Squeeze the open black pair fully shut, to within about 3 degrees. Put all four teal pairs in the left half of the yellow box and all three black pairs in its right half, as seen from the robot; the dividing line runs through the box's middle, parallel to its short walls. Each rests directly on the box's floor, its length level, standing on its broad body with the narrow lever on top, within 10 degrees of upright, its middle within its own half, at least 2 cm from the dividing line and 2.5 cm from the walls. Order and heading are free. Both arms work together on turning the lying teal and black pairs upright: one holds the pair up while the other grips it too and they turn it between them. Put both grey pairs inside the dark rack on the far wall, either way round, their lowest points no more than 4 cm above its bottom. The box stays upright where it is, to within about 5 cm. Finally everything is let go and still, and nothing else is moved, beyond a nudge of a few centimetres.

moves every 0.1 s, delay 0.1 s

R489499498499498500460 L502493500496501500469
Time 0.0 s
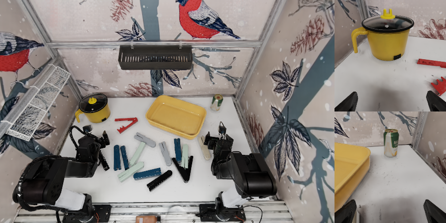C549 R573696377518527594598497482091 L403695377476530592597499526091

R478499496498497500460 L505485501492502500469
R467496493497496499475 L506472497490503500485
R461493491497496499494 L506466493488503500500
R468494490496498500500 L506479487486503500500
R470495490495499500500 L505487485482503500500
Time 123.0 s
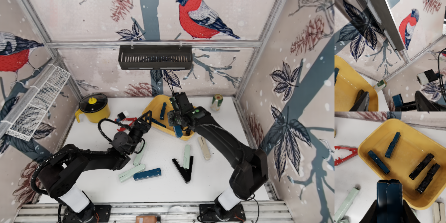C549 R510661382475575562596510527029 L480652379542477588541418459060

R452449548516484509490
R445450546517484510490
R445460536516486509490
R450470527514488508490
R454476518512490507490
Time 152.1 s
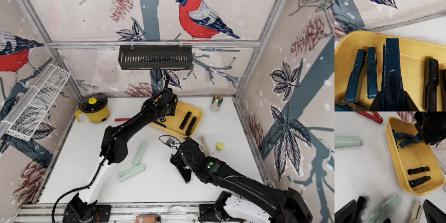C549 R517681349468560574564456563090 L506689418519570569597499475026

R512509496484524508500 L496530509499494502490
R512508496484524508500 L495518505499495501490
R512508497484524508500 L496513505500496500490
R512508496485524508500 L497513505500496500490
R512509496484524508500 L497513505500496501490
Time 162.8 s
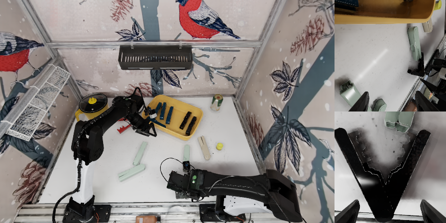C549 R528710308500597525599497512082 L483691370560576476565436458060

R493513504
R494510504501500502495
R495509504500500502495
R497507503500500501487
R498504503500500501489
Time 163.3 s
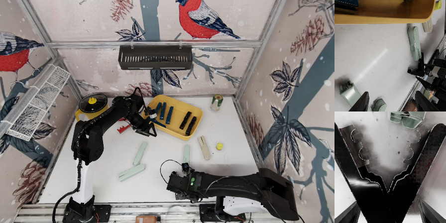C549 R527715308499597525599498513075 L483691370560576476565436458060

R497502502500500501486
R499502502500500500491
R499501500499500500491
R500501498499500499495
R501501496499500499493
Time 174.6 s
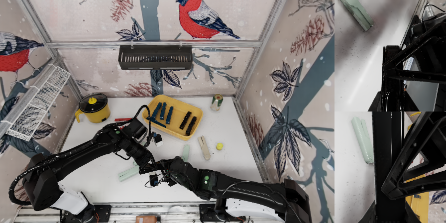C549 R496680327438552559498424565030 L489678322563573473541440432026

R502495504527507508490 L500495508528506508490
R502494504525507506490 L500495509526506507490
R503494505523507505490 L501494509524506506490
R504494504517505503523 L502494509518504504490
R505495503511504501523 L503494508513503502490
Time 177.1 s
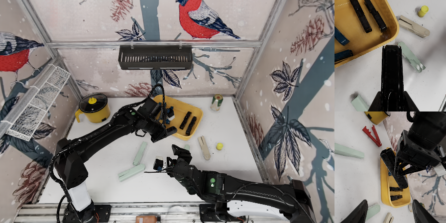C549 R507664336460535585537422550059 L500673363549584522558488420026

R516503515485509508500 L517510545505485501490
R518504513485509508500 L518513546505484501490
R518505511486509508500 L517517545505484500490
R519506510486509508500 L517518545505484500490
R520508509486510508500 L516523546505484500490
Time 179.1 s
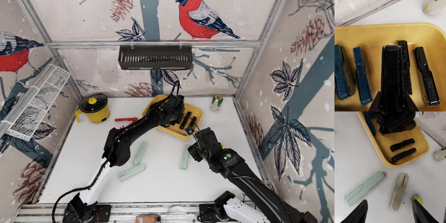C549 R537673349485571569580467551059 L519692407534575557586500449026

R508501499494505504500 L498522513500496500490
R506501498495504504500 L497521512500496500490
R503501497497502503500 L495520510499496501490
R501500497498501503500 L495519510499496501490
R501499497498501502500 L495519509499496501490
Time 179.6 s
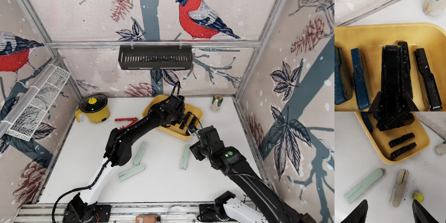C549 R540674350486573566582472549059 L520694408534574558586500449026

R501499497 L494519508499496501490
R501498497 L493518508499496501490
R501498498 L494517507499497501490
R501498499 L495515504498498501490
L498509501
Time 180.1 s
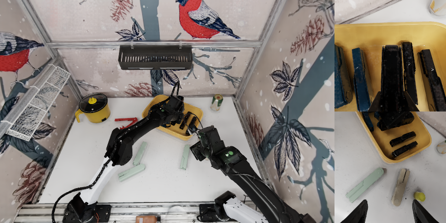C549 R540674349485574565583473549059 L519697410533574559587500451026

L500503499
L501499498
L501498498
L501498498
L501498498
L501499498
L501499499
L501499499
L501499499
L501499499
L501498499
L500507499
L500516499
L500524500
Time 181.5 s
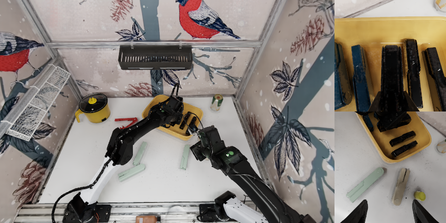C549 R540673349485574565583474549059 L518702410531576557588500452026

L501522501
L503516504503500497490
L504516505504500497490
L505512505504500497490
L505508505503500497490
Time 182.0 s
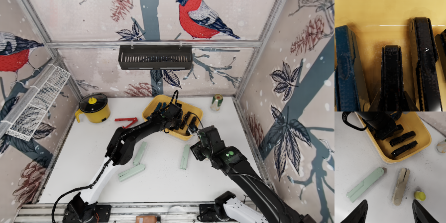C549 R540673349485574565583474549059 L517712409530577556588501452026

L504504505503499498490
L502505503
L501506502
L499507502
L499506502500499500514
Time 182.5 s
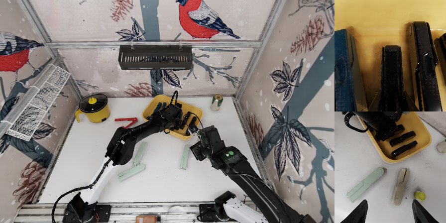C549 R540673349485574565583474549059 L518712410532575558588500452026

L499506502500499500511
L500505501500499500508
L499504500
L498496499
L498487499
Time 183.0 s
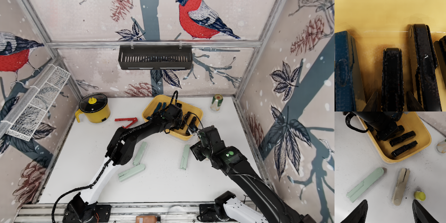C549 R540673349485574565583474549059 L518712411532574559588500453036

L499474499
L499461500
L499449500
L497448498
L489447492497500503500
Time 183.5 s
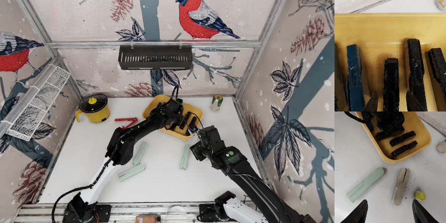C549 R540673349485574565583474549059 L519701412533573560588499453036

L483446488496499504500
L471454479493498505525
L461459472492496506525
L453465467491495506513
L452458469495494503500
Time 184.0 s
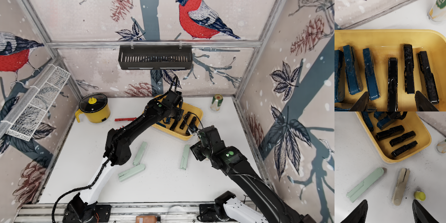C549 R540673349485574565583474549059 L515686407530577557589500454060

L457456474498495500500
L460461476499495500500
L465469478500496499500
L468476479499496500500
L473478483500496499500
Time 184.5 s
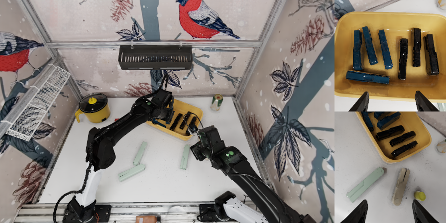C549 R540673349485574565583474549059 L500679396524581553591501459060

L478476488501497498500
L480477489502497498500
L482477491502497498500
L485477492502498498500
L486477493503498498500
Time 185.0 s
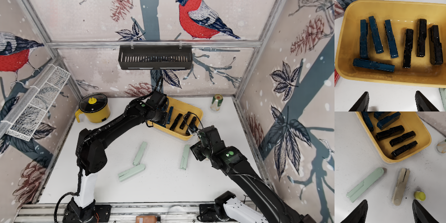C549 R540673349485574565583474549059 L494678392521583552592501461060

L486479493502498498500
L485479492502498499500
L486478493502498498500
L487479495502498498500
L489480496502499498500
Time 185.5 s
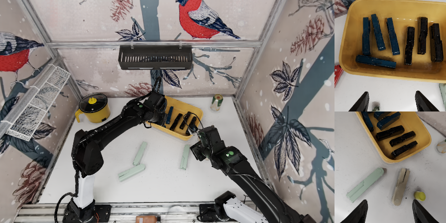C549 R540673349485574565583474549059 L491676389521583552592501462060

L491481497
L492482497
L493482497
L493482497
L494484497
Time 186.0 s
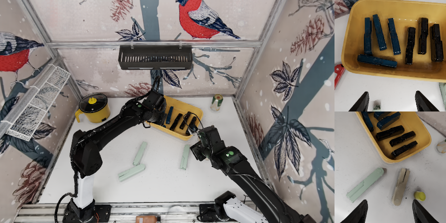C549 R540673349485574565583474549059 L490675389521582553593500463060

L495490497
L497499497
L499505498
L500507498
L500505499
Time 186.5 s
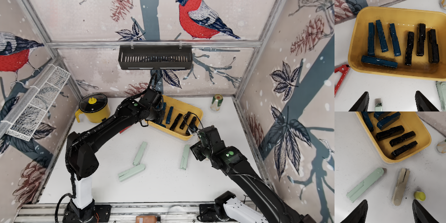C549 R540673349485574565583474549059 L489670389522581555593500463060

L501504500
L501504500
L501504500
L501503501
L501503501
L502502501
L501502501
L501502501
L501502501
L501502501
L501502501
L501502501
hold
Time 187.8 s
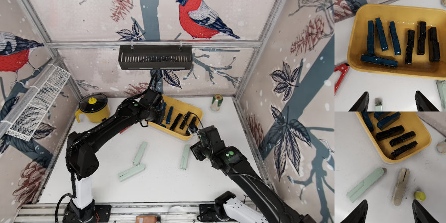C549 R540673349485574565583474549059 L489671389522581554593500463060

hold
hold
hold
hold
hold
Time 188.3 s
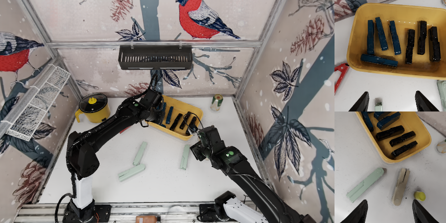C549 R540673349485574565583474549059 L489672389522582554593500463060

done
